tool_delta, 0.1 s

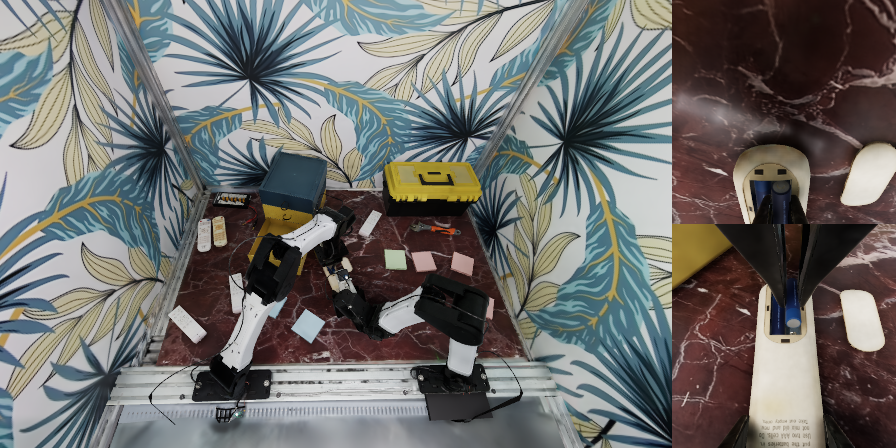R 62 888 384, -31 60 74, 92 -1 40, 44. L 30 869 472, 5 100 -6, 92 -2 39, 9. Camera 901, 4 80 60, 100 -5 0

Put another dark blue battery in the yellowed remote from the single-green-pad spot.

R500500500500500500456 L500500500500500500496
